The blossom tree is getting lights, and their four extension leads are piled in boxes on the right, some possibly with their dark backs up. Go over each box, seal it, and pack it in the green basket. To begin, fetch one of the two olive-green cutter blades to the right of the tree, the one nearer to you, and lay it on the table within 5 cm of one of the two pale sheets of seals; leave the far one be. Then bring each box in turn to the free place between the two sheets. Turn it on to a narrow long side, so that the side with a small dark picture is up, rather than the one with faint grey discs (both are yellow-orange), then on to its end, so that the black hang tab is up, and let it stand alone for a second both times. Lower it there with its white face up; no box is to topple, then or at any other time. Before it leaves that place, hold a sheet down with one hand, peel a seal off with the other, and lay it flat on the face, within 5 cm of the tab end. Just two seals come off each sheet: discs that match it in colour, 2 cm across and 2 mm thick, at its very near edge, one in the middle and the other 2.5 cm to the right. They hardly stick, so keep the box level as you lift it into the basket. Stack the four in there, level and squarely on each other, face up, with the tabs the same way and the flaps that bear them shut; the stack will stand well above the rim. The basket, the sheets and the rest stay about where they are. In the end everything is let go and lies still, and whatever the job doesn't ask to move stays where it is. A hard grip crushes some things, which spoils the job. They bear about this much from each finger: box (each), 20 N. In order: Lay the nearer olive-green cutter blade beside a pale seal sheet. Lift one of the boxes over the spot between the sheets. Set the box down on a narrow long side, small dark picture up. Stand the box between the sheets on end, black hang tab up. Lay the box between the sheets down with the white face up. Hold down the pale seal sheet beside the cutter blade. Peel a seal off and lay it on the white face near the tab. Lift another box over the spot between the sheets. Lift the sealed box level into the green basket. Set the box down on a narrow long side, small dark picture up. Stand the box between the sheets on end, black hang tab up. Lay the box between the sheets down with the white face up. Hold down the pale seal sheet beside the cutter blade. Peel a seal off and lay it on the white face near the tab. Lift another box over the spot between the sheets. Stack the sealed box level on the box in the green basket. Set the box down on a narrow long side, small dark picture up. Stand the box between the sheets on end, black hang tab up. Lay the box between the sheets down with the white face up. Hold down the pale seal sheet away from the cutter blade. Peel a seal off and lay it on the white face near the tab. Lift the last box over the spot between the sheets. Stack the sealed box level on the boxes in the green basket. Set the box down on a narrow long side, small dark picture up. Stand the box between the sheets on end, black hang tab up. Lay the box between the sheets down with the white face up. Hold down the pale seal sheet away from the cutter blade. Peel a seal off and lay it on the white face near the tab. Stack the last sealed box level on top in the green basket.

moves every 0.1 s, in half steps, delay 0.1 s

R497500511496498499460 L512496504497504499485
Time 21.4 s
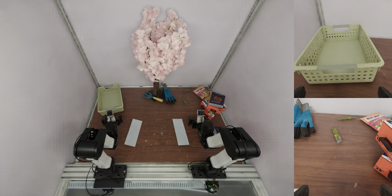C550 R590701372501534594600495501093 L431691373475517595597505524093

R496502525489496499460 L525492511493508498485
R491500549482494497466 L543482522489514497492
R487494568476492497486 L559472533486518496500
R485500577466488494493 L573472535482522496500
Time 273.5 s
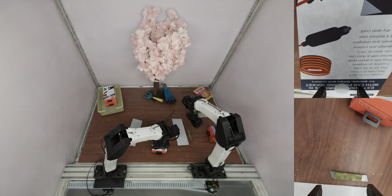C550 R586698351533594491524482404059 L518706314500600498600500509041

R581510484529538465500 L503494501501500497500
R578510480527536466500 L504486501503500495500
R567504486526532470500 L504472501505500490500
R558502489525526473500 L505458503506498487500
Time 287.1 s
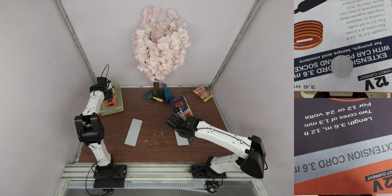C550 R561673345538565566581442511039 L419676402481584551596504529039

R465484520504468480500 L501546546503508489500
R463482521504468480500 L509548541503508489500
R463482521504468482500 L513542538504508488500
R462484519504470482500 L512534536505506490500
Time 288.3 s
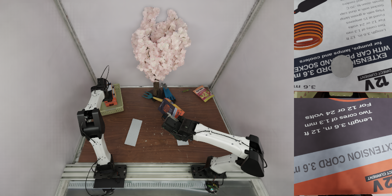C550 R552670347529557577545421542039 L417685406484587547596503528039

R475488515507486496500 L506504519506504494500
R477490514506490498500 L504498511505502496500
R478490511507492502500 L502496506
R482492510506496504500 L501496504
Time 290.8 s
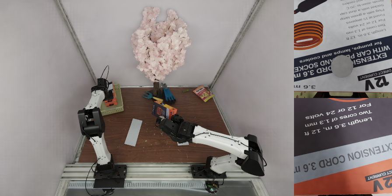C550 R543666348519550585513413548039 L418686409488585551597499526043

R469488496506464454500 L501512497496500499512
R468488494506466454500 L501512497
R468486494506466454500 L503500495498500501500
R468482494508466453500 L502488493500500500500
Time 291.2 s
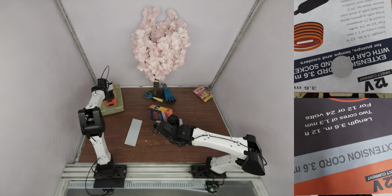C550 R538664347514545588485413547039 L418687409488586550597499526059

R470484493507468451500 L503472489504500501500
R472486490507468451500 L503456484
R471484489509470451500 L506438473
R471486489509470451500 L506420460
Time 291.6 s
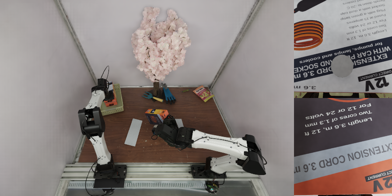C550 R534662345509540591459418540039 L418687409488586549597499526059

R470484487511470450500 L513406451506500498500
R470484487511472450500 L520402445503498495500
R475484487510474453500 L537418446500496487518
R477484489510476454500 L552436447495494478518
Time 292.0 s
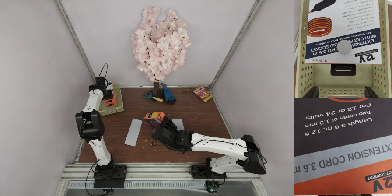C550 R529660343503534594435429528039 L419677403488586549596498526063

R482490491509482463500 L574456450494492468510
R487492492507486470500 L590466455494492462500
R492494496504492482500 L597466455492490458500
R495496497503494489500 L597462455492488456500
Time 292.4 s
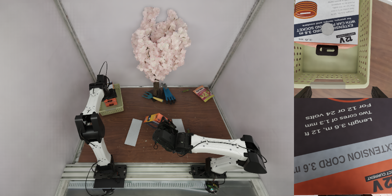C550 R527659342501530595422441519039 L429674399498589545595487530077

R497500499501496496500 L594458454492486456500
L593458450489484455500
L591460444487484456500
L591460444486482456500
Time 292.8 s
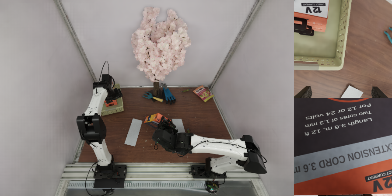C550 R526658342500530595420443518039 L442672394513591540588471536077

L590460441484482457500
L589460437482482458500
L585460434478482459500
L585462432476482459500
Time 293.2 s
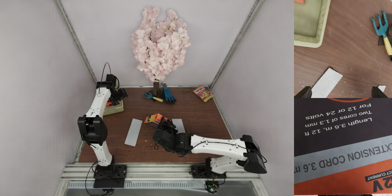C550 R526659342500530595419444518039 L456669388528590534578459546077

L582464429472482459500
L580464425470482459500
L579464421468482462500
L578464417467482463500
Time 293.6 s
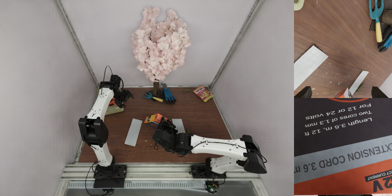C550 R526659342500530595419444517039 L468667381541588525566452558077

L576468412463482464500
L571474409457482466500
L568480406453482467500
L567480404449482468500
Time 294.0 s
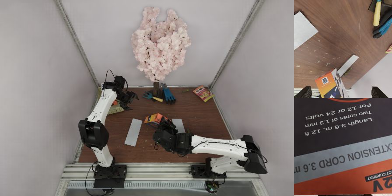C550 R526658342500530596419443517039 L479663372553583516554452570077

L563478399448482469500
L558474403449484473500
L541478421459486478500
L533478428462488481500
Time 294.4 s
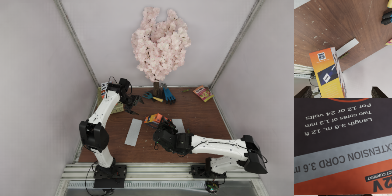C550 R526658342499530595419443517039 L489661362562578503543462582077

L528482432463490485500
L526482432466492486500
L525482435468494487500
L513484445476494491500
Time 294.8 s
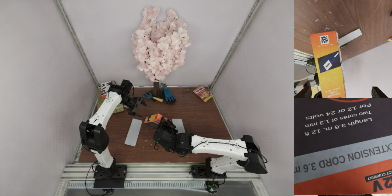C550 R526658342499530595419443517039 L494660357567574496537471588077

L511484450479494492500
L510486453480496492500
L511486452480496492500
L511486452480498492500
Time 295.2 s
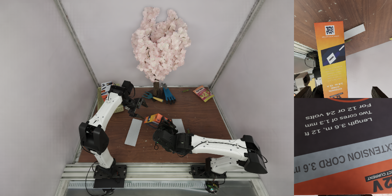C550 R526658342499530595419443517039 L496659354569572493534476591077

L511486452480498492500
L507486458483498493500
L505488458485498494500
L504488461485498494500
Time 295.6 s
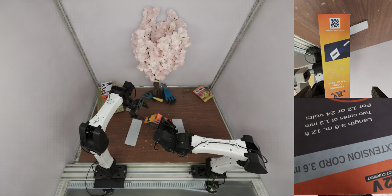C550 R526658342499530595419443517039 L497659352571570491532480593077

L503488463488500496500
L502488468490500495500
L500488468491500497500
L500490468491500497500
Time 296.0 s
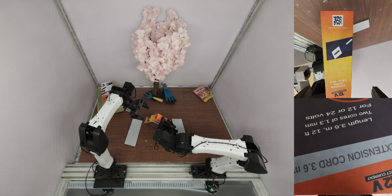C550 R526658342499530595419443517039 L498659351571570490531482593077

L498490469492500496500
L499490473492500496500
L498492482495500497500
L501498491
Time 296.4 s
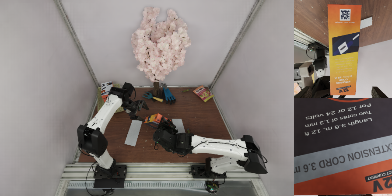C550 R526658342499530595419443517039 L498657348572568489531483594077

L501504497
hold
hold
hold
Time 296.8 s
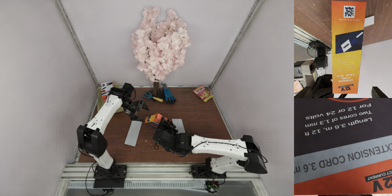C550 R526658342499530595419443517039 L498657347572568487531485594077

hold
L511512501
L523522501
L540538499
L547540503
L537530511508498499500
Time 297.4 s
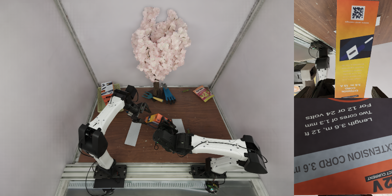C550 R526658342499530595419443517039 L502662344572568484532488594077

L533522516510496499500
L528518520512496498500
L528522516511498501500
R494494502 L528520516511498501500
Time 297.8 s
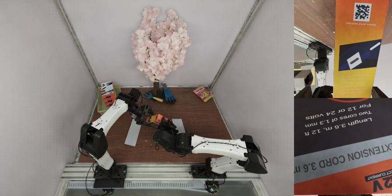C550 R527659342501531595417446518039 L506667344572567484532488594077

R490490501501500508500 L526518515511500501500
R488488502502500512500 L521514514509500501500
R485486501503500514500 L521516512509500501500
R484486501503500514500 L523518511508502499500
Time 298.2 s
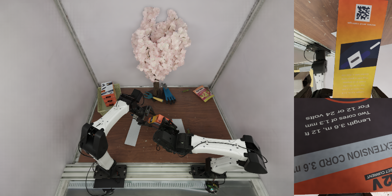C550 R528660341502531595416449518039 L508668344572568486531487594077

R485486501503500514500 L526522508506502500500
R496494501 L520522510
R511508501499502490500 L512518517
R515514501497502486500 L508516516
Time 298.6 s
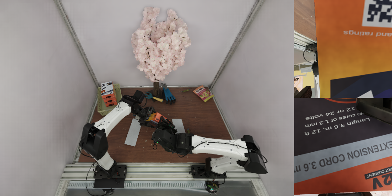C550 R524657342497529596423439516039 L512669343573567485533485593077

R515514501497502486500 L503516516
R513512500497502486500 L503516514
R511510501499502490500 L503516514
R507508502499502492500 L503516514
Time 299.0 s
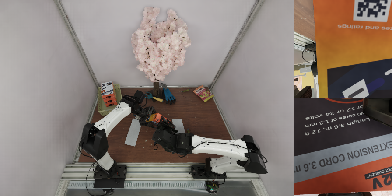C550 R525658341498530595421442517039 L512670343573567486532485593077

R505504503 L502514512
L499510509
L499506504
L499502503503500501470
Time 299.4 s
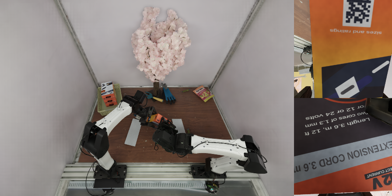C550 R526658341499530595419444517039 L512671345572568487532485594077

L501500502501500502470
L500500500500500500484
hold
hold
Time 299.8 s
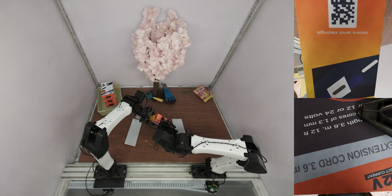C550 R526658341499530595419444517039 L512671345572568488532484593050

hold
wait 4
R500498500500500500521
R500498500500500500521
R498500501500498500513
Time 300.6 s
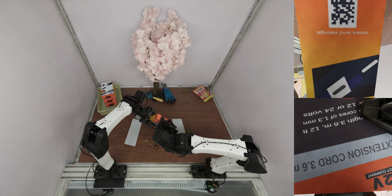C550 R526658341500529596419444517053 L512672345572568487532484594050

R496502499
R496504499
R497506499
R499504490
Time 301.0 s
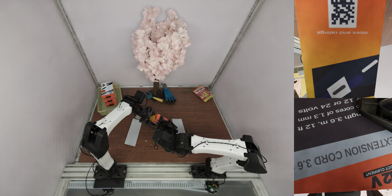C550 R526657342500529596419443517059 L512672345572568487532484594050

R500502481
R500498468
R500490456
R506482449
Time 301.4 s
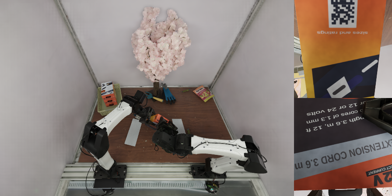C550 R526658339499530596419444517059 L512672345572568487532484594050

R515484451
R540492461
R558498470
R578498482
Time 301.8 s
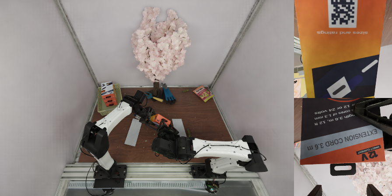C550 R527655333498530595419443516059 L512672345572568487532484594050

R596496489
R602498491 L504504501506506504500
R600500496 L508508499509510509500
R597506499500504494500 L515518499516518518500
